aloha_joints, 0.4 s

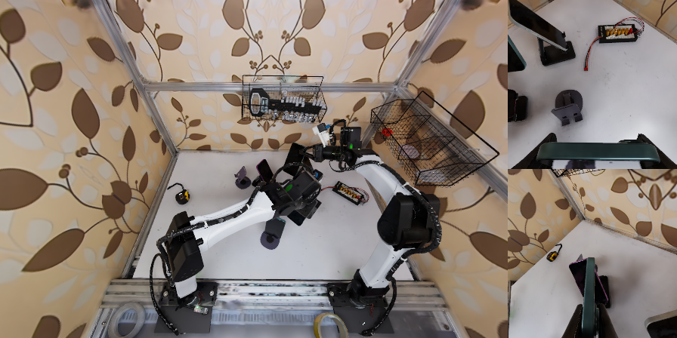R joints 3 108 93 -21 -53 -1, 484 -142 261, 43 83 -35, 69 -56 -46, 11. L joints -61 106 98 -41 -7 -13, 272 -123 219, 44 -51 -74, -71 -70 5, 71. Camera -58 64 798, 64 1 -77, 1 -100 0
[-1.062, 1.854, 1.704, -0.713, -0.130, -0.223, 0.76, 0.049, 1.893, 1.628, -0.371, -0.920, -0.017, 0.12]

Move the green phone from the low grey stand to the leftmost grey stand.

[-1.079, 1.883, 1.714, -0.771, -0.211, -0.247, 0.60, 0.037, 1.920, 1.701, -0.403, -0.926, 0.011, 0.00]
